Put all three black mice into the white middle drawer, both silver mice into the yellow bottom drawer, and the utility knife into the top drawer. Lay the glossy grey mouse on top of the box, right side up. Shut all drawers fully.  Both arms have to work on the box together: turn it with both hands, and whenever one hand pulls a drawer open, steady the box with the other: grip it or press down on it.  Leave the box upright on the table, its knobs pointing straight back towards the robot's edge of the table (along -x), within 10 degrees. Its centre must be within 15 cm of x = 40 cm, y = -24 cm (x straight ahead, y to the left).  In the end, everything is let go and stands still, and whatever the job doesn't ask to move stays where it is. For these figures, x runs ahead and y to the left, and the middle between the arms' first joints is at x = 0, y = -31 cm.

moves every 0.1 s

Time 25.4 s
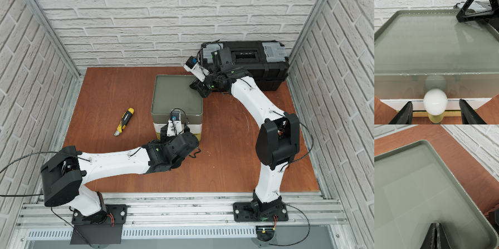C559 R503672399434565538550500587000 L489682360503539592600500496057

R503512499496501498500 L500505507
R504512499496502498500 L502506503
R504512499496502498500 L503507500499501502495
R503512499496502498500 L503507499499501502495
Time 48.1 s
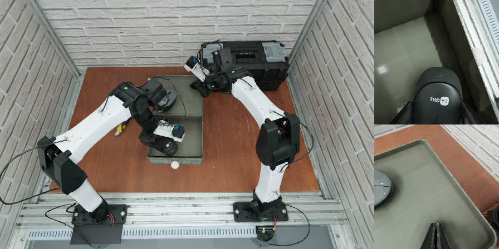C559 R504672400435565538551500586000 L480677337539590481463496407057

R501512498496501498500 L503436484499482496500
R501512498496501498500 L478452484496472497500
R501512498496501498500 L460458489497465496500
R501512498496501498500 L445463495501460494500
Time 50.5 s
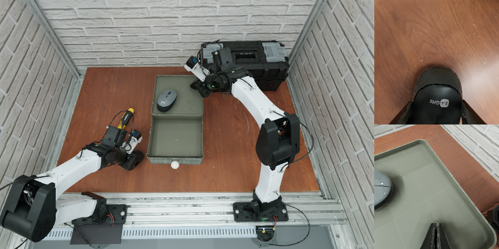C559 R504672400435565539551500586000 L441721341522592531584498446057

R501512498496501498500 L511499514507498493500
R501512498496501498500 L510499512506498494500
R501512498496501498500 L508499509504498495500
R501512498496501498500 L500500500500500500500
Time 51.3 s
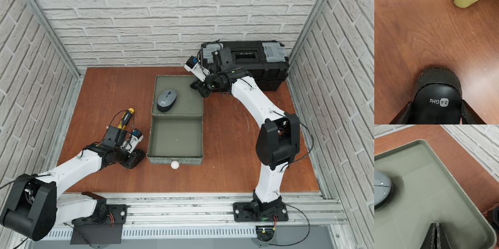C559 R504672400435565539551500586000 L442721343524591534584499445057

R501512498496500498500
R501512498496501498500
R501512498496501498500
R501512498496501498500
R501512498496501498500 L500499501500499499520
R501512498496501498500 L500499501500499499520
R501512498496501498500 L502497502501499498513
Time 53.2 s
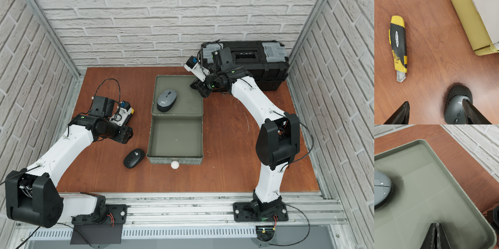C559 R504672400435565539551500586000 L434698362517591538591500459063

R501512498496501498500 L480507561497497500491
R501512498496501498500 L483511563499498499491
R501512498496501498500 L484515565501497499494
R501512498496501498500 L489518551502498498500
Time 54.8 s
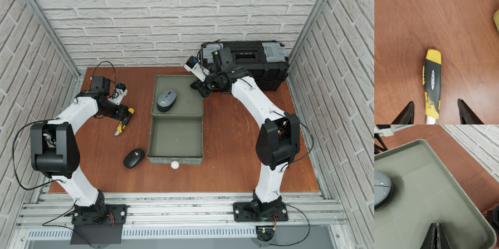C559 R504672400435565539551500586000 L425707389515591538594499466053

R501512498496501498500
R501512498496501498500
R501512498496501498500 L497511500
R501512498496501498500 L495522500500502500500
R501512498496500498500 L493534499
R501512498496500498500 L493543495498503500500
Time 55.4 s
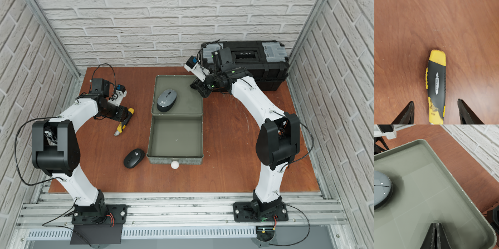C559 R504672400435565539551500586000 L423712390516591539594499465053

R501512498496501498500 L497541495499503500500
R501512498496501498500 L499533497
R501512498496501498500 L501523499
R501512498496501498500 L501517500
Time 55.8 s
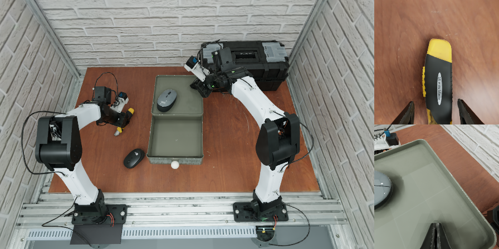C559 R504672400435565539551500586000 L423722389517591538593499463053

R501512498496501498500 L501511499
R501512498496500498500 L501509496
R501512498496500498500 L501507494
R501512498496501498500 L501508492
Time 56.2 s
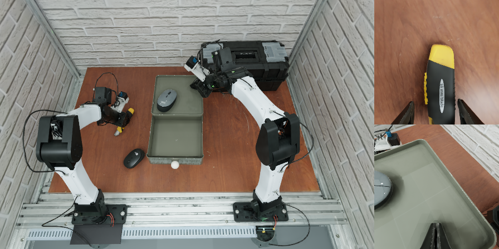C559 R504672400435565539551500586000 L423723391517590540593499463053

R501512498496501498500 L500508491497500500495
R501512498496501498500 L501508491497500500495
R501512498496501498500 L501506492497500500491
R501512498496501498500 L501504495498500500491
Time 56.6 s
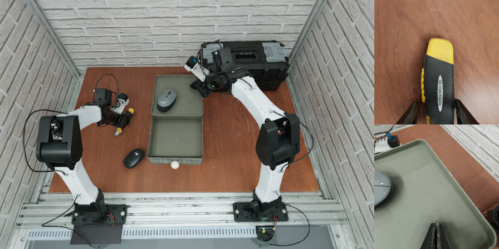C559 R504672400435565539551500586000 L423724389517591539593499463044

R501512498496500498500 L501502497499500500491
R501512498496500498500 L500502498499500500491
R501512498496501498500 L500501498499500500491
R501512498496501498500 L501500499500500500491
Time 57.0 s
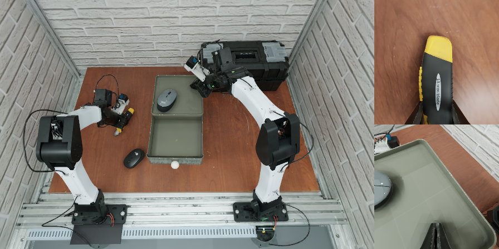C559 R504672400435565539551500586000 L423724389517591538593499463032

R501512498496501498500 L500500499500500501491
R501512498496501498500 L500500499500500501491
R501512498496501498500 L500500499499500501495
R501512498496500498500 L499500499499500501495
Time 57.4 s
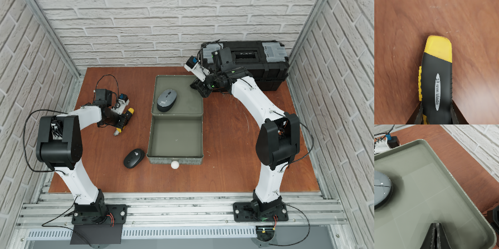C559 R504672400435565539551500586000 L423724389517591538593499463031

R501512498496500498500 L498489499500499501495
R501512498496501498500 L497477499500499500506
R501512498496501498500 L498456499
R501512498496501498500 L498434501
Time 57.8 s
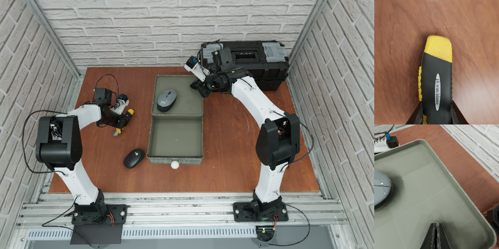C559 R504672400435565539551500586000 L423722387517593534593497463031

R501512498496501498500 L503417499504500500500
R501512498496501498500 L508409496506500500500
R501512498496500498500 L517414483504500501500
R501512498496500498500 L523422473
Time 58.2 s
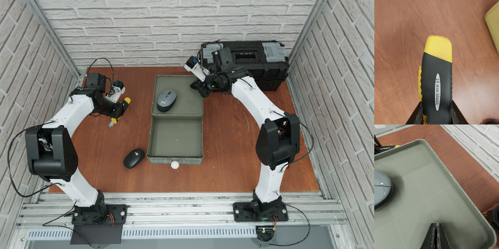C559 R504672400435565539551500586000 L424701387517591538593499462031

R501512498496501498500 L529429466
R501512498496501498500 L528431464500499500500
R501512498496501498500 L529433464501500500500
R501512498496501498500 L531434464502502500500
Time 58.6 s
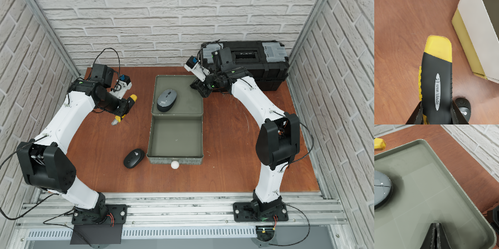C559 R504672400435565539551500586000 L437681377518592535591498458031

R501512498496501498500 L535438462502504500500
R501512498496501498500 L537441460502505500500
R501512498496500498500 L539446459503505499500
R501512498496500498500 L540450458503505499500
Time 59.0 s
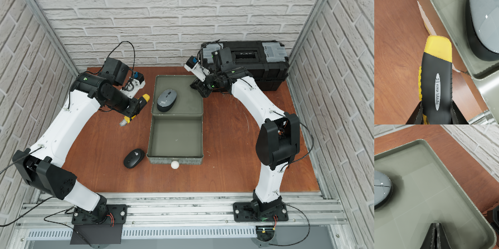C559 R504672400435565539551500586000 L453667365522592532585498448031

R501512498496501498500 L543458459503506499500
R501512498496501498500 L546463461503507499500
R501512498496501498500 L550477465503507499500
R501512498496501498500 L552490470502507499500
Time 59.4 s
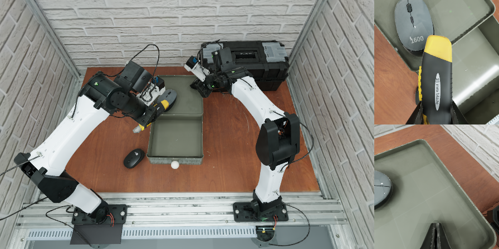C559 R504672400435565539551500586000 L471658352527592530577498436031

R501512498496501498500 L552509478502509500500
R501512498496500498500 L550518486503510499500
R501512498496500498500 L540520495504506498500
R501512498496501498500 L532519503505502497500
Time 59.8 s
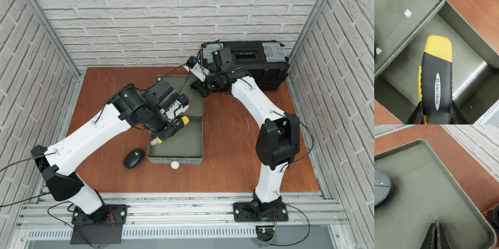C559 R504672400435565539551500586000 L485667343527594523568498426031

R501512498496501498500 L520508509506498496500
R501512498496501498500 L513498511506497495500
R501512498496501498500 L508491511506497495500
R501512498496500498500 L506490509506498495500
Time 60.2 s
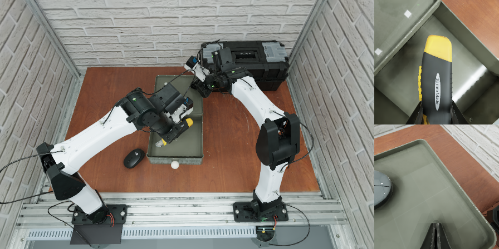C559 R504672400435565539551500586000 L488670344528593524568498427031

R501512498496500498500 L505491508505498496500
R501512498496501498500 L504491507505498496500
R501512498496501498500 L503491506504498497500
R501512498496501498500 L502492504503499497500
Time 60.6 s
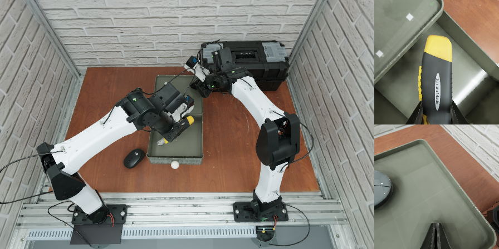C559 R504672400435565539551500586000 L489669346529592527569499428031

R501512498496501498500 L500493502
R501512498496500498500 L500494500
R501512498496500498500 L500494499
R501512498496501498500 L499495499
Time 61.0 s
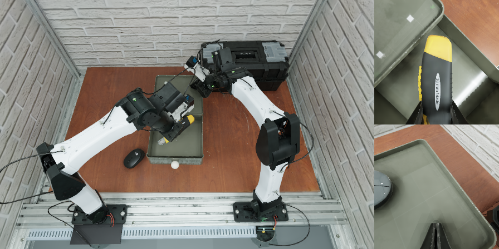C559 R504672400435565539551500586000 L490669346530591527569499428031

R501512498496501498500 L499495499
R501512498496501498500 L499496499
R501512498496501498500 L500498499
R501512498496500498500
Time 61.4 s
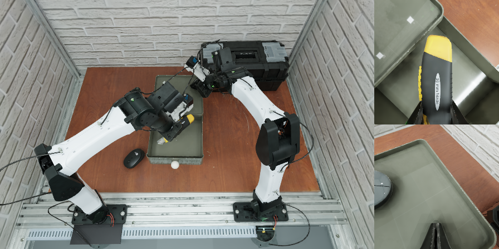C559 R504672400435565539551500586000 L489668346531591528569499428031

R501512498496500498500
R501512498496501498500
R501512498496501498500 L500509499
R501512498496501498500 L501518499
R501512498496501498500 L501530499
R501512498496501498500 L502537499
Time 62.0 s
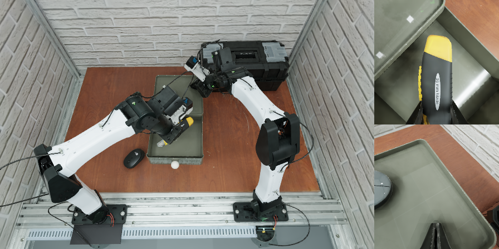C559 R504672400435565539551500586000 L489673345530591527569499428031

R501512498496500498500 L503535501
R501512498496500498500 L505529502
R501512498496501498500 L506521503
R501512498496501498500 L505517503502500498500
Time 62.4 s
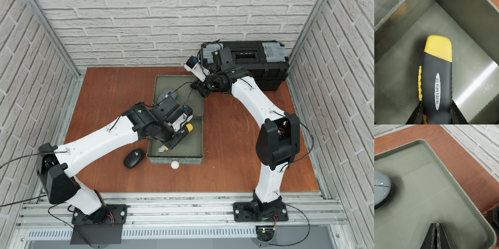C559 R504672400435565539551500586000 L489683345529592527569499428031

R501512498496501498500 L504514502
R501512498496501498500 L503513501
R501512498496500498500 L502509500
R501512498496500498500 L501506500
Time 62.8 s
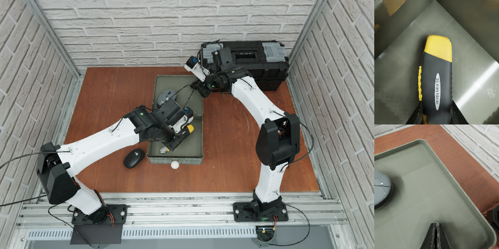C559 R504672400435565539551500586000 L490685346530591528569499428031

R501512498496501498500 L500504499
R501512498496501498500 L499505499
R501512498496501498500 L499504499
R501512498496501498500 L499502499
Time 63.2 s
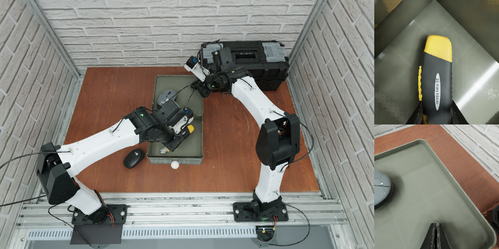C559 R504672400435565539551500586000 L490686346530591528569499428031

R501512498496501498500
R501512498496500498500
R501512498496500498500
R501512498496501498500
R501512498496501498500
R501512498496501499500
R501512498496500498500
R501512498496500498500
R501512498496500498500
R501512498496501498500
R501512498496501498500 L499499500
R501512498496501498500 L499497502
R501512498496501498500 L499497501500500500516
R501512498496500498500 L499497501500500500516
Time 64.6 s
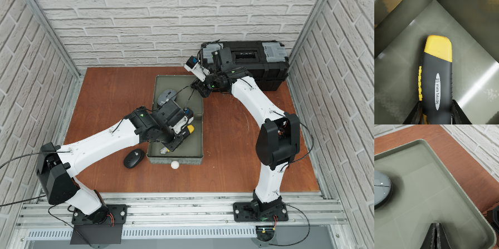C559 R504672400435565539551500586000 L490686346530591528569499428040

R501512498496500498500 L500497501500500500511
R501512498496501498500 L500497501
R501512498496501499500 L500498501
R501512498496501498500 L500498501
R501512498496500498500 L500487501
R501512498496500498500 L500477501
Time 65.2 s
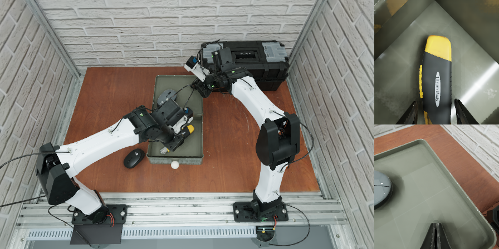C559 R504672400435565539551500586000 L490684346531591529569499428046

R501512498496500498500 L500458501
R501512498496501499500 L498447499
R501512498496501499500 L496452487500492502512
R501512498496501498500 L495466476501483503512
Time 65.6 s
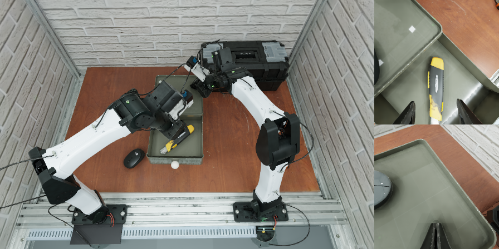C559 R504672400435565539551500586000 L492662346536586535572499430054

R501512498496500498500 L493491455502473504506
R501512498496500498500 L491498444505466501500
R501512498496500498500 L487508444509460498500
R501512498496501499500 L482519451511456496500
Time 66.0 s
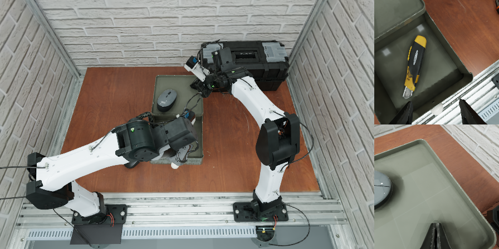C559 R504672400435565539551500586000 L494661324527585545585501447057

R501512498496501499500 L480535468513453496500
R501512498496501498500 L481545480515451495500
R501512498496500498500 L484547500514458496500
R501512498496500498500 L489547513513467497500
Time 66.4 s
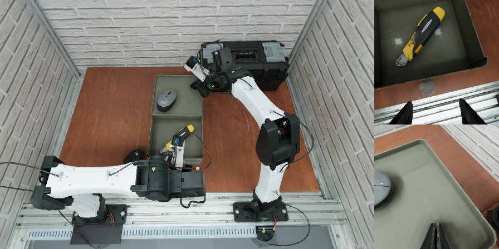C559 R504672400435565539551500586000 L491673314510579560598501482057

R501512498496500498500 L492537527512478498500
R501512498496501499500 L497527534511487498500
R501512498496501499500 L500516546517493499500
R501512498496501498500 L501510553522496500500
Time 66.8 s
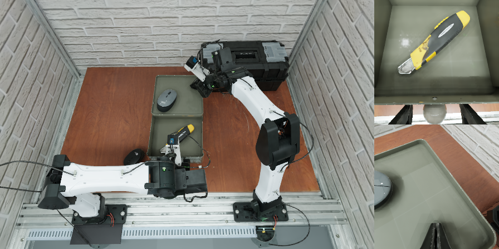C559 R504672400435565539551500586000 L489681323503573568600498498057

R501512498496500498500 L502503563530499501500
R501512498496500498500 L503496572536500501500
R501512498496500498500 L503491565534500501500
R501512498496501498500 L505486554530500500500
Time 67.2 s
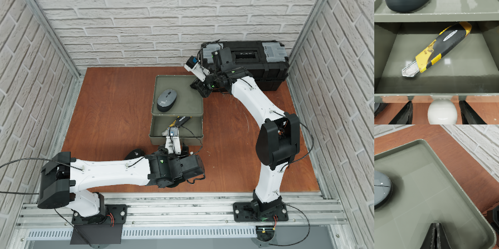C559 R504672400435565539551500586000 L488685341501553585600501498057

R501512498496501499500 L507484544526500499500
R501512498496501499500 L506485540524500499500
R501512498496500498500 L504486543518499499500
R501512498496500498500 L503487547513498499500
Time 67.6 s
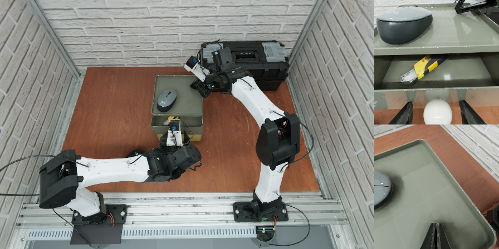C559 R504672400435565539551500586000 L489683353503537593600501497057

R501512498496500498500 L503489542509498499500
R501512498496501498500 L504498533505499501500
R501512498496501499500 L506504523502502502500
R501512498496501499500 L507505520501502502500
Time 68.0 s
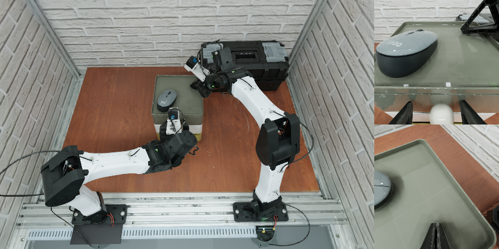C559 R504672400435565539551499586000 L488680363501532595600500499057

R501512498496500498500 L507505515
R501512498496500499500 L506506511
R500512497496500499500 L504506510
R499512496495500499500 L503505510
